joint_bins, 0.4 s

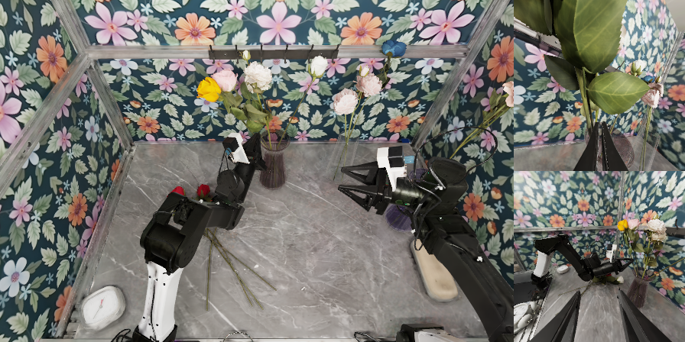R joints 3 66 51 16 -70 3, 292 -136 352, 30 95 -1, 95 -31 -2, 50. L joints -26 122 66 78 -6 -18, 520 65 259, 87 -32 37, -45 -83 32, 5. Camera -119 61 886, 63 0 -77, 0 -100 0

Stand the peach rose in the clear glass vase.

128 128 128 128 128 128 135 126 96 76 145 126 128 81
